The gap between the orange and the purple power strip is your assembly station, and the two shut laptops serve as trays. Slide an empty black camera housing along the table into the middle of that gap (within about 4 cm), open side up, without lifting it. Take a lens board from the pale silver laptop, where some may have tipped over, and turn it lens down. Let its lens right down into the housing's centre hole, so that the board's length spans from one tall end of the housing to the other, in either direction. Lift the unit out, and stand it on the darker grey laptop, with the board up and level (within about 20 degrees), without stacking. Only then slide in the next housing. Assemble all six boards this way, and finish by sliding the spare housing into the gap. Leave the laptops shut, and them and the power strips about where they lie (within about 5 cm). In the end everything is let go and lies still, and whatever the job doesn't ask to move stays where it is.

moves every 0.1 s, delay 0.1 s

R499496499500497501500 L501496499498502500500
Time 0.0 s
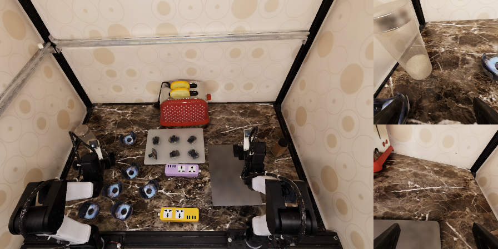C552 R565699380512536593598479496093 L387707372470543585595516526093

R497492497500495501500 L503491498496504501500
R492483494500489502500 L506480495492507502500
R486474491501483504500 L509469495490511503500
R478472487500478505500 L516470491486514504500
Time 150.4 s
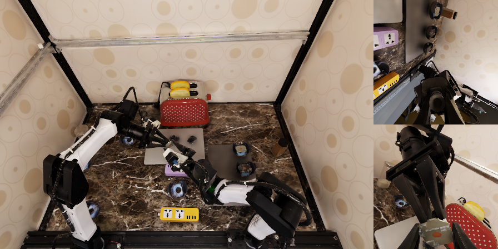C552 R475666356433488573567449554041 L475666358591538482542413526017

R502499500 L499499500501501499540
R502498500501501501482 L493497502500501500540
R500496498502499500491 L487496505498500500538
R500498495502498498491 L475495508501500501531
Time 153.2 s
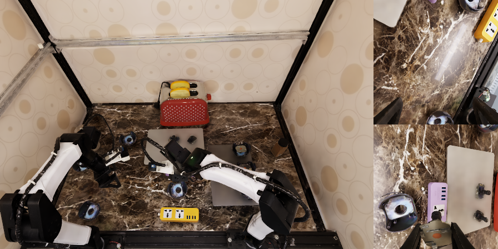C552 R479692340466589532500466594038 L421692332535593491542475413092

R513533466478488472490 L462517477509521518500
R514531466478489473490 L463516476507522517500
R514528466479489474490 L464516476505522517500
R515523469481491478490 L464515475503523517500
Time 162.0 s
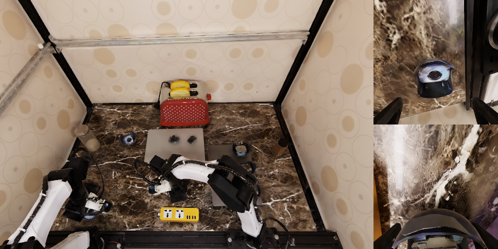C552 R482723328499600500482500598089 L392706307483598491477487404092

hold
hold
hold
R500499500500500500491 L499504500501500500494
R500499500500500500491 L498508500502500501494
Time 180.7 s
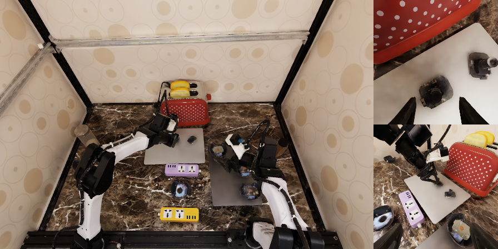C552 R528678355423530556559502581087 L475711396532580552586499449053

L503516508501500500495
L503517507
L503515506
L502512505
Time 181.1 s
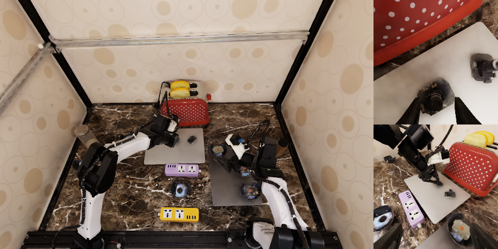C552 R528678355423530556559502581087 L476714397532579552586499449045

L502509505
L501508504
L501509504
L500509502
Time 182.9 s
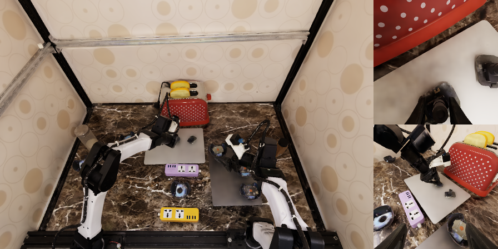C552 R528678355423530556559502581076 L477717398532579552586499449031

R497500500500499501500 L500480497497500493491
R494499499500498502500 L498473493496500488490
R492498499500497503500 L498465486493499481490
R490498498499497504500 L499455479493499476490
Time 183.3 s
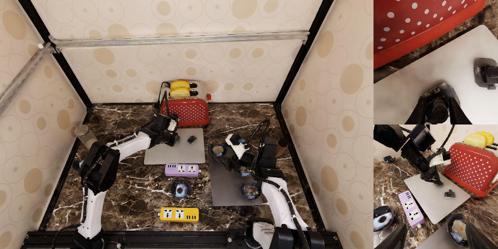C552 R527678356423530556559502581076 L476715399535578551586494450031

R483497497499495506500 L501451470493500472490
R478496496498493509500 L503453465493500470490
R475496495497492510500 L505456464493501468490
R475499494496492511500 L506457464493501468490
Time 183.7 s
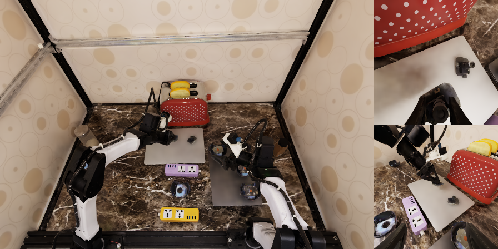C552 R523675356419526553555503583076 L474704392551572548584471454031

R473498493496492512500 L506456466493501468490
R472497493496491513500 L506454466494501467490
R471495494496491513500 L505452466494501467490
R471494494497491513500 L504452465494501467490
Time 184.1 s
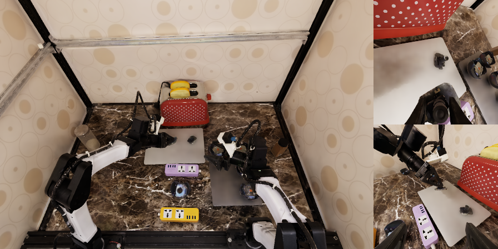C552 R516674354414519547549509587076 L474697383566561544575448459031

R471493494498491513500 L504451465494501467490
R472492493498491513500 L504451465495501467490
R472491494498491513500 L503451465495501467490
R473490493498491513500 L502450466495501468490
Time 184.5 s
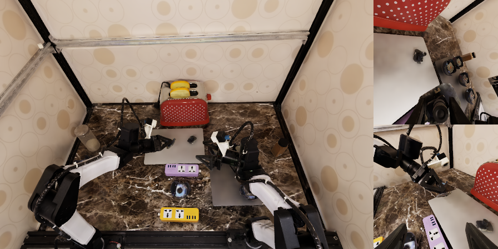C552 R506672353408509537538517591076 L473687373580541543556424468031

R473491493498492512500 L501449466496501468490
R474491493499492512500 L500449465496501468490
R474491494499493512500 L500451465496501469490
R475491495499494511500 L500452466497501470490
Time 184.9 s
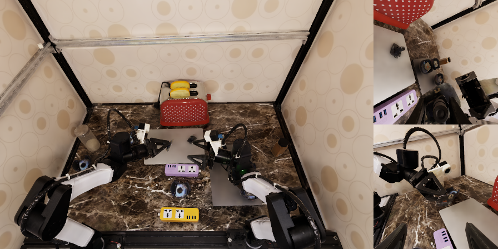C552 R496669352404499527527523594076 L473677364587521544534409476031

R471490498499495510500 L501458472499502476490
R469487501500497509500 L501465476500503481490
R471486505501499508500 L501472482501502486490
R476488507501501506500 L500481485501502491490
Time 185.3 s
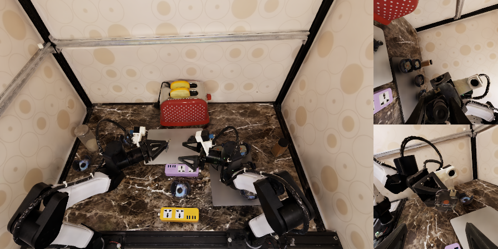C552 R487668350402492519516527595076 L472669359589504545514403480031

R481492509500503505500 L501486487502502494490
R484496509500503503500 L500489489502502496490
R486499508499503502500 L500492489502502498490
R489500507499503501500 L500494489502502498490
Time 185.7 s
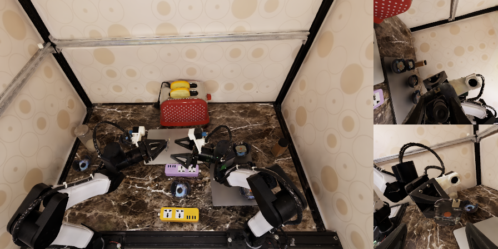C552 R480665351402488518514526596076 L473666358590499545509402480030

R491501506499503501500 L500494489502502499490
R492502506498503500500 L501495491
R491504507498503500500 L501496494
R490505507498502500500 L501499497
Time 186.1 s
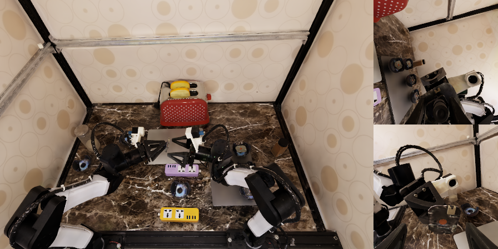C552 R478663351403487518515525596076 L472665356590498544508403479030

R491506506498502499500 L500502499
R494507505498502499500
R496506504498502499500
R497506504
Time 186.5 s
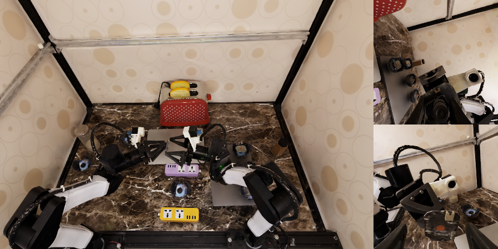C552 R476663352403486518514525596076 L473664356590497544508403478030

R497506504
R497506503
R497506503
R498506503
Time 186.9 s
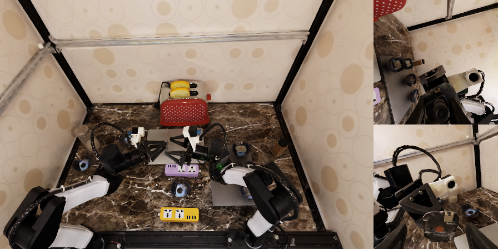C552 R475663352403487519515526595076 L473665356590497543508403478030

R499505503
R500502502
hold
hold
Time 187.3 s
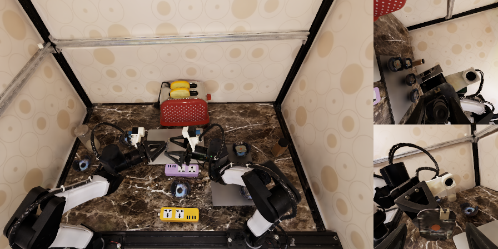C552 R475665353403488520516527595076 L473665356590497543507403478030

hold
R500499499500500501491
R500499499500500500491
R500499499500500500482
R500499499500500500482
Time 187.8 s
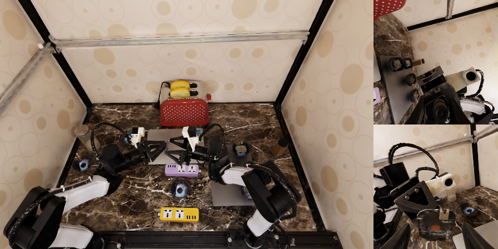C552 R475665353403488521517527595067 L473665356590497543507403478030

R500499499500500501482
R500499499500500500482
R500499499500500500482
R500499500500500500482
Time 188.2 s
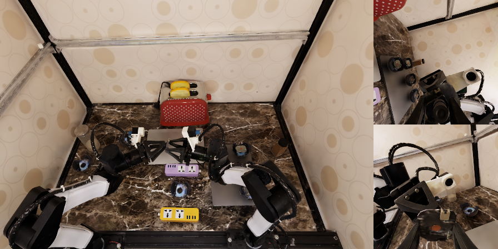C552 R475665353403488521517527595042 L473665356590497543507403478030

R500499500500500500482
R500500500500500500491
R500500500500500500491 L500500500500500500540
R501500500500500500491 L499500499500500500540
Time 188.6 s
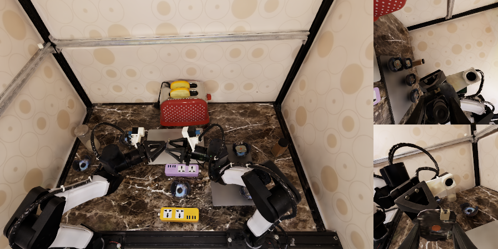C552 R475665353403488521517527595041 L473665356590497543508403478030

L492500498500500500540
L486500497500500500524
R503500499 L474501497501501502517
R505501498500500499490 L465502499502502504505
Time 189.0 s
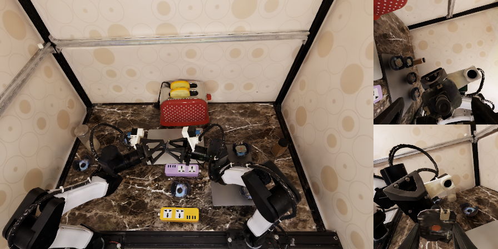C552 R475665353403488521517527595041 L470665355590498543508403479090

R507505495500499495490 L465507504503506510500
R510509492499499490490 L470514506504510515500
R510515488499498484490 L478519510505514519500
R509522486498497479490 L481519513506516521500
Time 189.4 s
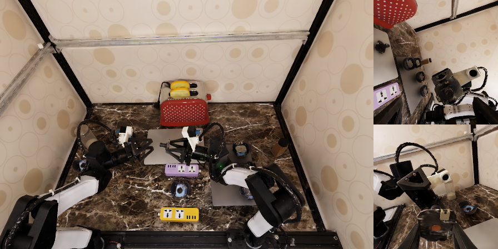C552 R476664352403492521518526595041 L458667358591505541516405475092

R506531486496496474490 L482525514505517522500
R505533486495495472490 L481531513503517523500
R505534485495495471490 L480535510502517523500
R507535483495495470490 L479536507501516523500
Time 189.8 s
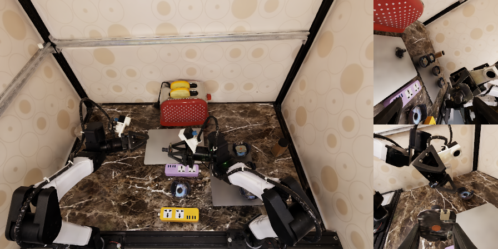C552 R477668350403510520522522595041 L453669365593519532531412463092

R507536481495496470490 L478536504501516523500
R508535481495496470490 L477534503501516523500
R509533481495496470490 L476533504502515524500
R510530481496496471490 L474532505502515525500
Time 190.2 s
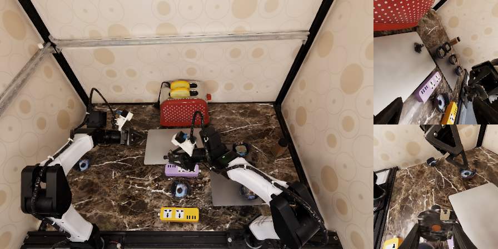C552 R478676346410540516525519595041 L446677373589540520545425451092

R511531482496496471490 L473532505501514525500
R511534482495497470490 L472531506501514525500
R512536483494497469490 L471531506501513525500
R512534483494497469490 L471530507501513526500
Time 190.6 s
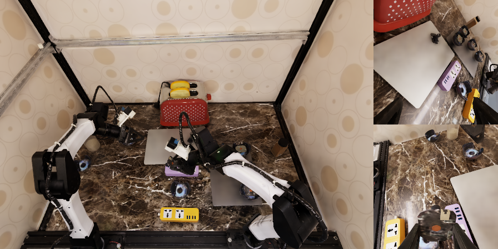C552 R479681341423562512526513596041 L440684379580559512553441438092

R513532484495497470490 L470530508501513526500
R514530484495497470490 L469529510501513526500
R515530484495498470490 L469530510500512525500
R515528484495498471490 L469530509500512525500
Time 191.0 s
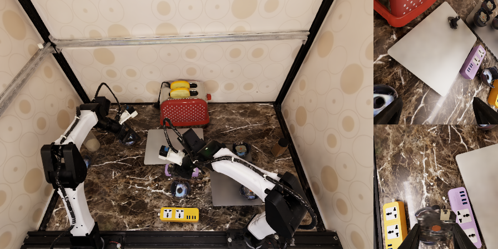C552 R480689337442581508525509596041 L433691385565576509556461427092

R515527484496498471490 L469529509500512525500
R516527484496498470490 L469529510500512526500
R515525485496498471490 L471527510500512525500
R516522487495499474490 L473526507499511523500
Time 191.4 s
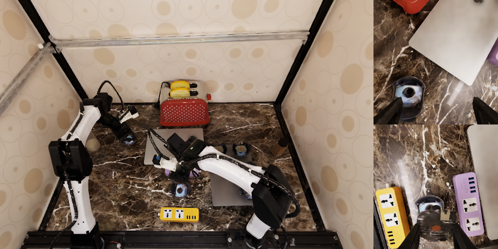C552 R481695333466594505523503597041 L425698392546588508554479419092

R516519488495501478490 L478523503498509519500
R516515489496501481490 L482520501497507516500
R513513490496501483490 L486517500497506514500
R511511491496501486490 L488515501497505512500
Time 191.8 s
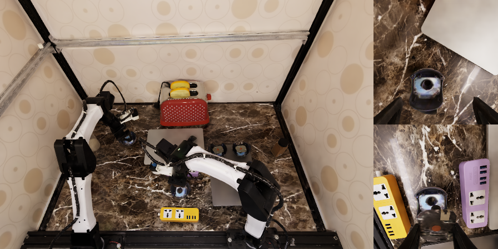C552 R483700331484599504521500598041 L418702396531595509549492413092

R510510492496501487490 L490514499497504510500
R510510491496501489490 L491513499497504509500
R509508492496501491490 L493511497496502507500
R508508492496501491490 L494512499496502506500
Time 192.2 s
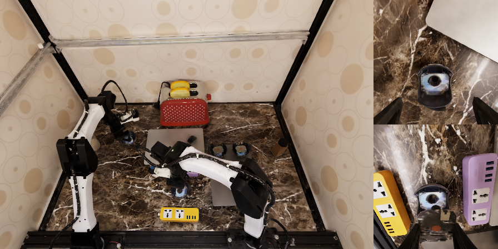C552 R483701330493600503521498598041 L416704398523597509545498411092

R508508492496501491490 L494512499496502506500
R507508492496501491490 L494512498496502506500
R508507492496501492490 L496511496496501505500
R507506494496502494490 L498510495496500504500
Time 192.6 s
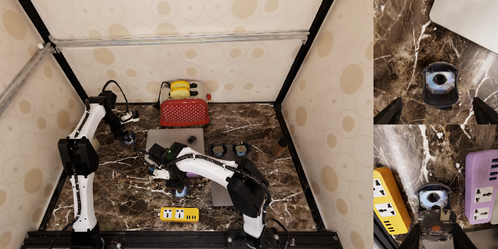C552 R484703329497600503520498598041 L414705399519598510543501410092

R507505494496502495490 L499509495495500503500
R506505494496502495490 L500509494495500502500
R506505495496501495490 L499509494495500501500
R505504495497501496490 L499509493495499501500
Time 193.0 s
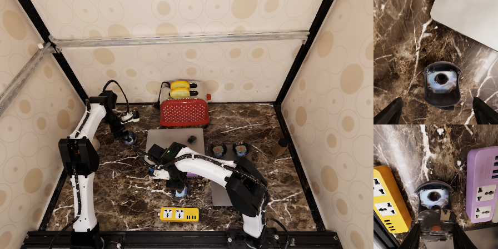C552 R484703329500600502521498598041 L414706399517598510543502410092

R504502496498500498490 L500508494495499501500
R502500497 L500505495496499501500
R501500498 L500502496
L500499498
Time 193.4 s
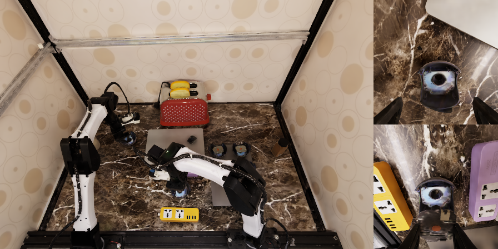C552 R485704328503600500522499598041 L414708398516598507542499409092

L500498500
L500498500
L500498501
L500498501
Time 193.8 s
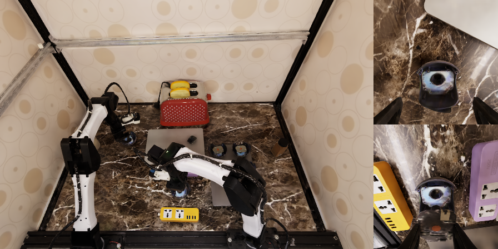C552 R485704328503600500522499598041 L414708398516599506543498410092

L500498501
L500498501
hold
hold
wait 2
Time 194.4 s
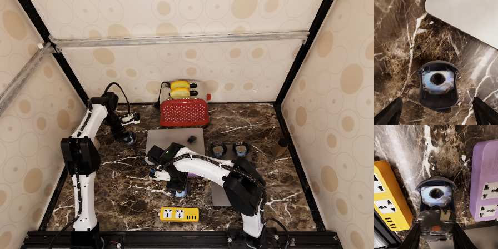C552 R486704328503600500522499598041 L414708398516599506543498410092

hold
R498505501501498501490
R496509502502496501490
R495511503503494501490
R494510504503493502490
R495507504502495502490
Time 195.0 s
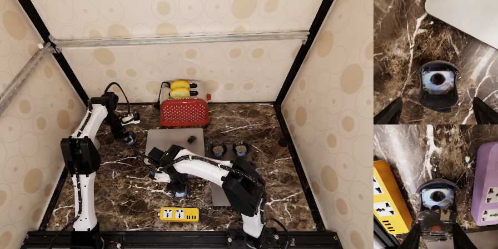C552 R486706327503600500519499598041 L414708398516599506543498410092

R497508504502497501490
R497508504
R498510504
R499507503
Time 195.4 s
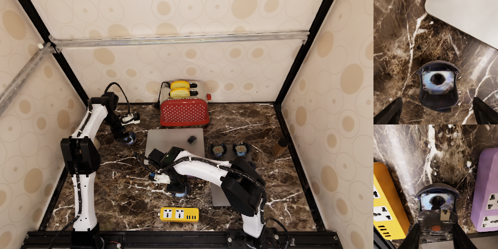C552 R485709328501600501516498599041 L414708398516599506543499410092

R499507503
R499507503
R499506503
R500506502
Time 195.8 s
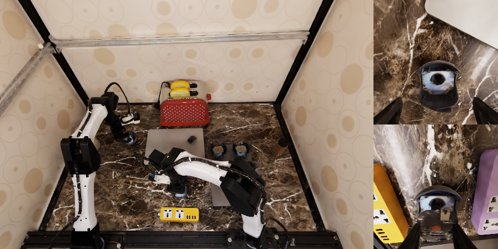C552 R484710328500600502516498599041 L414708398516599506543499410092

R500505502
R500505502
R500504502
R500504502
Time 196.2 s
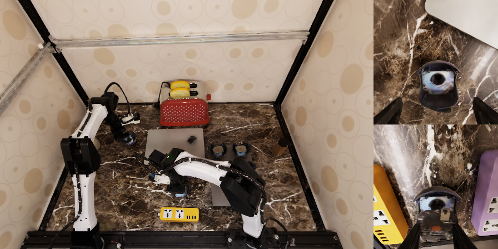C552 R484710328500600502516498599041 L414708398516599506543499410092

R500504502
R500504501
R500503501
hold
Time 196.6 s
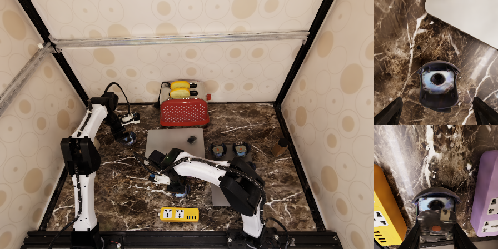C552 R484711328501600502515497599041 L414708398516599506543499410092

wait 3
R501502501
R503504501
R503506501
R504507500
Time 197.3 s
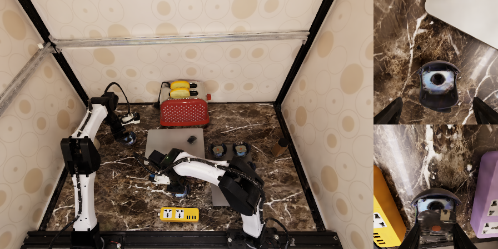C552 R484711329501600503515497599041 L414708398516599506543499410092

R503507501
R502509501
R502510501
R503511501
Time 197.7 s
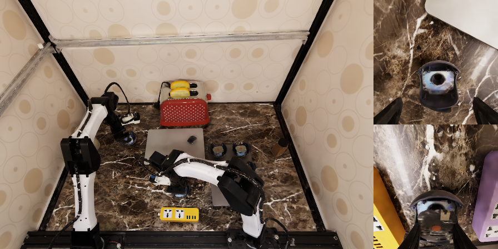C552 R485713328501600503515497599041 L414708398516599506543499410092

R503509501
R503507501
R502505501
R502504501
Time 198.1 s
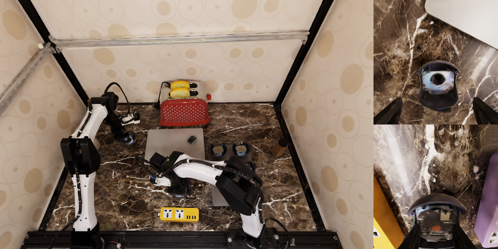C552 R485716328501600503514497599041 L414708398516599506543499410092

R503503501
R503503501
R503502500
R503502500
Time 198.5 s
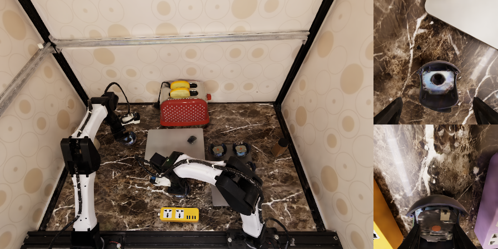C552 R484716328501600503514497599041 L414708398516599506543499410092

R502501500
R502501500
R502501499
R502501499
R502501500
R502501499
R502501499
R502501499
R502501500
R502501499
R502500499500500499540
R502500499500500499540
R500498500500500500536
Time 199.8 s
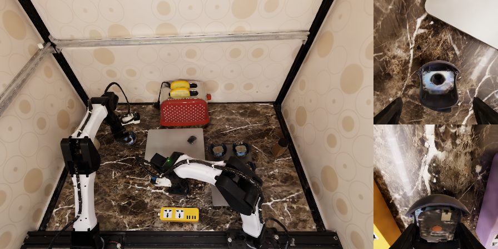C552 R485717328502600502515498599067 L414708398516599506543499410092

R497495502501500501511
R496495502501500501505
R496495502
R496499502499500502500
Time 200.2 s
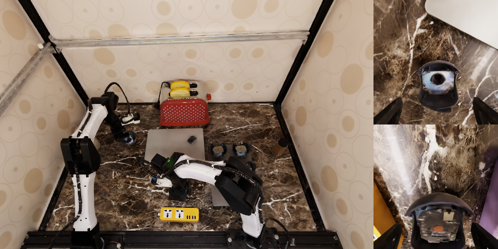C552 R486717328502600502515498599090 L414708398516599506543499410092

R496504502497501504500
R496505501497501504500
R496508500498500503500
R495511497498499502500
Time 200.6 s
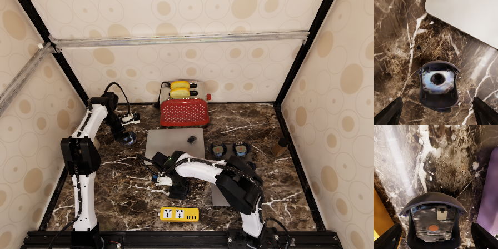C552 R486717329501600502516498599090 L414708398516599506543499410092

R496514496
R497515496
R497515496
R497512496
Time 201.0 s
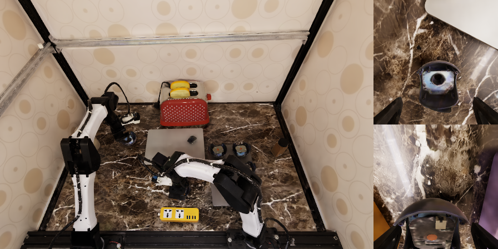C552 R486719330501600502516498599090 L414708398516599506543499410092

R497509496
R497507496
R498506496
R498506495
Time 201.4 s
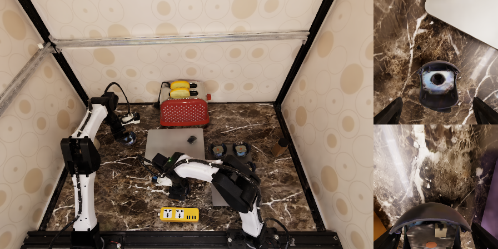C552 R485721330500600502516498599090 L414708398516599506543499410092

R498506495
R499505496
R499503498
hold
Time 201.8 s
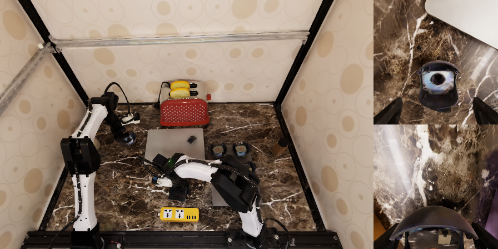C552 R485722329500600501516499599090 L414708398516599506543499410092

hold
hold
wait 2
R501500500500500500491 L501504500500500500494
R501500500500500500491 L501507500500500500494
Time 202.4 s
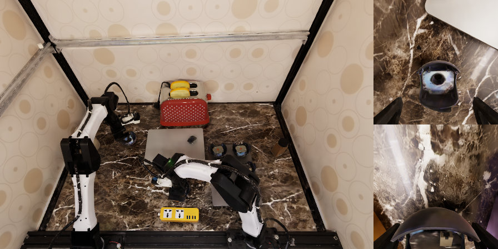C552 R485722329499600500516500599088 L414708398516599506543499410091

R500500500500500500482 L502515499
R500500500500500500482 L503523498500499500500
R499500500500500500482 L504530499
R500500500500500500482 L505533502
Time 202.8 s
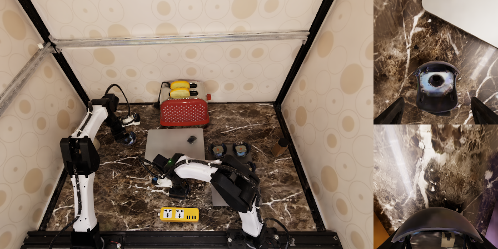C552 R485722329499600500516500599072 L414711397516599505543498410087

R500494500500500500491 L505529506502498500500
R500489500500500500491 L504526506
R503477502500499500491 L503522505
R506465503 L502519503
